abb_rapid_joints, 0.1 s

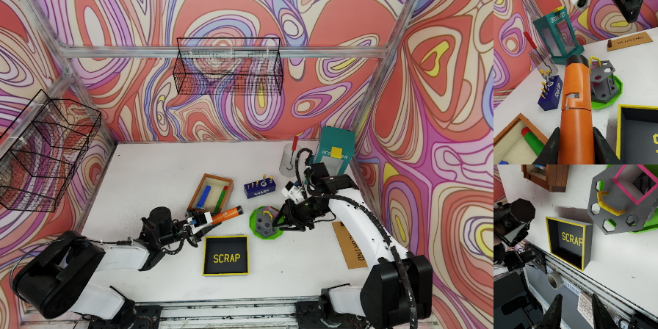R joints 10 76 63 -71 -41 11, 210 -157 181, -3 66 -75, 0 -75 -66, 30. L joints -32 85 18 53 34 31, 259 41 132, 41 -89 -20, -87 -32 -37, 28. Camera -124 -49 874, 64 -2 -77, -3 -100 0
T_ROB_R: MoveAbsJ [10.0,76.2,63.3,-70.5,-40.7,11.3], vmax, fine, tool0;
T_ROB_R: g_MoveTo 30.3;
T_ROB_L: MoveAbsJ [-31.8,84.7,18.3,52.8,33.9,30.5], vmax, fine, tool0;
T_ROB_L: g_MoveTo 27.5;

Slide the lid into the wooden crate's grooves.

T_ROB_R: MoveAbsJ [7.0,73.2,59.5,-66.7,-24.7,16.7], vmax, fine, tool0;
T_ROB_L: MoveAbsJ [-33.1,82.4,22.9,42.5,20.8,22.6], vmax, fine, tool0;
T_ROB_L: g_MoveTo 0.0;
